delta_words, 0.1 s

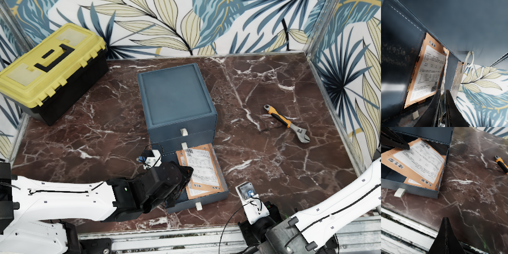R 148 702 205, -24 68 69, 90 -12 43, 0. L -6 685 302, 53 58 62, 42 -81 40, 7. Camera 777, 0 83 55, 100 0 0

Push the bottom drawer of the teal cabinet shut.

R left 59 down 15 near 15 tipaway 2 ccw 1 tipleft 14 L right 9 up 3 away 9 tipaway 5 cw 4 tipleft 5 open 18
